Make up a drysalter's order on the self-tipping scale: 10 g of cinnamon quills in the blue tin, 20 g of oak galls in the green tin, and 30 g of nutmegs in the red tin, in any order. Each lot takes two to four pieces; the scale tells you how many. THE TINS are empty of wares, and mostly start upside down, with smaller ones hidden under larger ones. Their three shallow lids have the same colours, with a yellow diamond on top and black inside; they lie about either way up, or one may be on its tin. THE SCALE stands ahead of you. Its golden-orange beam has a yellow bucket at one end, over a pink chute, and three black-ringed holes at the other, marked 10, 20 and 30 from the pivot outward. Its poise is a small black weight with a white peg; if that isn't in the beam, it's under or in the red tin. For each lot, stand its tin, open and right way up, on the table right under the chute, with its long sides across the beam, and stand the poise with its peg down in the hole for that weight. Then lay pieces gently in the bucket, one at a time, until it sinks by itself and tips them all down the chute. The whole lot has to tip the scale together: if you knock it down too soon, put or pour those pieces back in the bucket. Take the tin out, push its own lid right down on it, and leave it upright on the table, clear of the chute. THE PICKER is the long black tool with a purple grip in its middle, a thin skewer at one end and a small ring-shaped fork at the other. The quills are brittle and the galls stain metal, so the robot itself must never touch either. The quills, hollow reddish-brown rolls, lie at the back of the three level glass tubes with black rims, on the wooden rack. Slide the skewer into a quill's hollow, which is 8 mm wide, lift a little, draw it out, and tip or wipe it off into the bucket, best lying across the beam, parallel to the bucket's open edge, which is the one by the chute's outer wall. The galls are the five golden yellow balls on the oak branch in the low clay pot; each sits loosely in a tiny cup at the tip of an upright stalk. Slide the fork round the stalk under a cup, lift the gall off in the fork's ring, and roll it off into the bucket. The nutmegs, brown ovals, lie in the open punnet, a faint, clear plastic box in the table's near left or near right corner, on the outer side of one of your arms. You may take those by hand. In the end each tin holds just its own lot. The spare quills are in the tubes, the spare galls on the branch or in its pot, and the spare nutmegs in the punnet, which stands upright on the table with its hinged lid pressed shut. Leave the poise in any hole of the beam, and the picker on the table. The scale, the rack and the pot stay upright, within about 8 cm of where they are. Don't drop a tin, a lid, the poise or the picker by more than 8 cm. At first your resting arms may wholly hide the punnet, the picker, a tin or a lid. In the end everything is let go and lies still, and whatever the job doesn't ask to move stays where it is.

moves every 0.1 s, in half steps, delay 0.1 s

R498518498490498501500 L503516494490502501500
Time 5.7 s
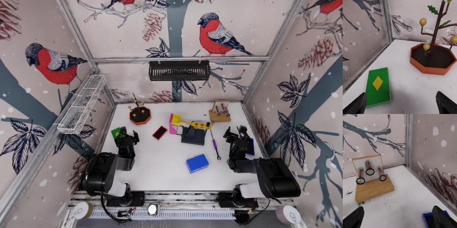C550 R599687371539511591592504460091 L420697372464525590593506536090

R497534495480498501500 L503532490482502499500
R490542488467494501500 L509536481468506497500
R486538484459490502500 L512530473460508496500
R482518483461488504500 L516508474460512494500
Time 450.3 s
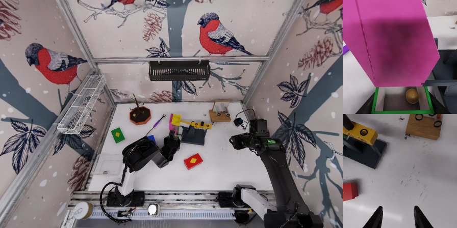C550 R582673346487582555597499524040 L499717376516538591598500482061

hold
hold
hold
hold
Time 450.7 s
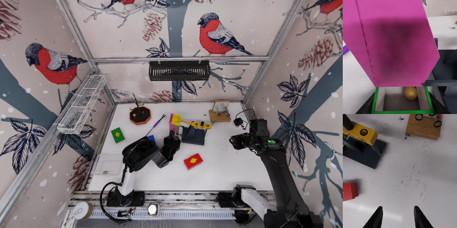C550 R582673346487582555597499524040 L499717376516538591598500482061

hold
hold
hold
hold
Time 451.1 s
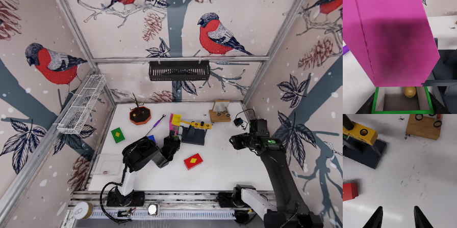C550 R582673346487582555597499524040 L499717376516538591598500482061

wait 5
L501498496
L501496494502498500490
L497496477502496498490
L491494464502494498490
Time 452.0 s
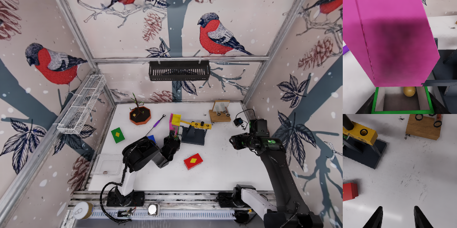C550 R582673346487582555597499524040 L499717376516538591598500483061

L484494445502494498490
L480496430
L477496426
L477498426
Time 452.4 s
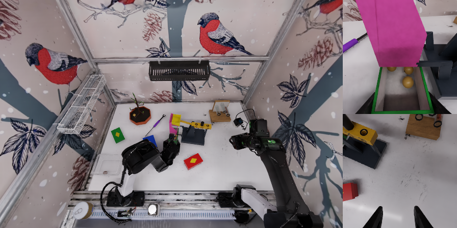C550 R582673346487582555597499524040 L498717367516537592599500483061

L472502427498492500490
L468506427496492501490
L459508423493488507490
L449510422492482513490
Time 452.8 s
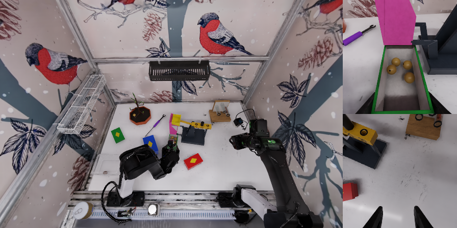C550 R582673346487582555597499524040 L496717356515538591599500483061

L444496425492476515490
L441484433493472517490
L441468445498470516490
L446454458502468512490
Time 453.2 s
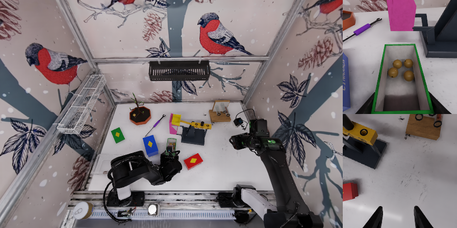C550 R582673346487582555597499524040 L492716345507542590599504490061

L453440473507466509490
L455432479509466507490
L450428497509462509490
L446424508509460509490
